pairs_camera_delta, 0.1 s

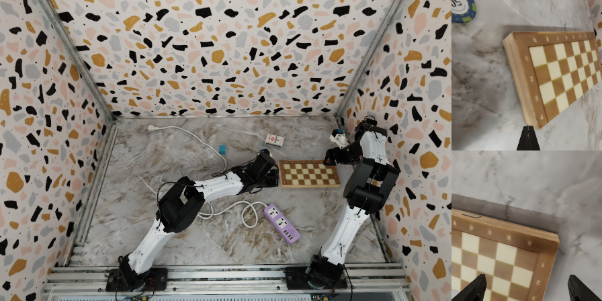R 454 49 1049, -22 39 89, 96 -5 26, 80. L 204 116 1022, 64 9 76, 77 -14 -63, 0. Camera 964, -1 -57 -82

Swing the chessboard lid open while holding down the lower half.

R: position x=-2 y=+0 z=+0 rotation rx=+0.1 ry=-0.1 rz=+0.2 grip=-1 | L: position x=+0 y=+0 z=+0
